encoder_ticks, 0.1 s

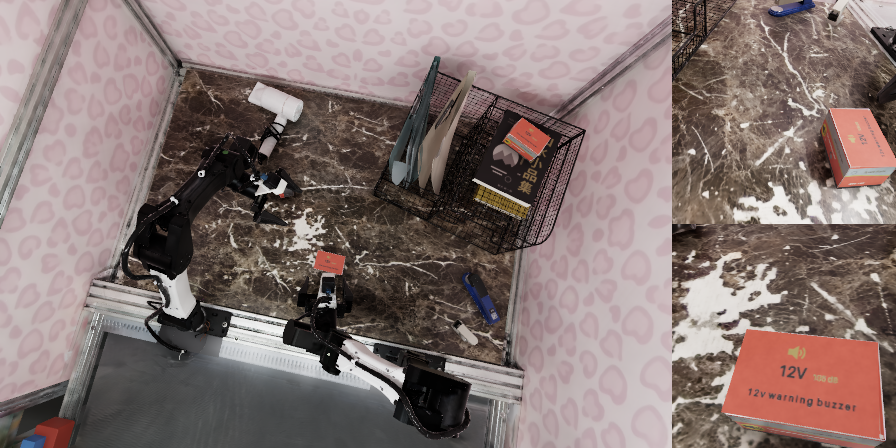R joints 83 87 35 -10 52 63, 170 -39 66, 81 17 -55, 15 -98 -9, 95. L joints -8 121 88 -67 72 90, 345 91 125, -21 -93 -31, -97 15 19, 96. Camera 159 -73 1068, 17 4 -98, 20 -98 0
2987,3033,2446,1930,2641,2761,95,1952,3430,3047,1290,2862,3073,96

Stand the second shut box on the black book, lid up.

2984,3038,2447,1931,2643,2761,96,1952,3430,3048,1290,2862,3073,96
